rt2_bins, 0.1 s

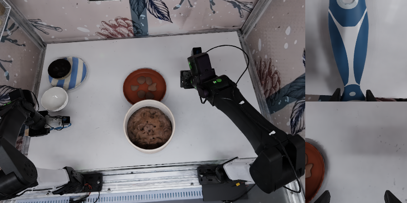R 392 -201 169, 63 -1 -78, 1 -100 1, 67. L 232 446 54, -5 16 -99, -99 -12 3, 33. Camera 27 -23 840, 36 -1 -93, -6 -100 -1

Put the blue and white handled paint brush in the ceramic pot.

0 128 128 128 128 128 128 65 128 128 128 128 128 128 186
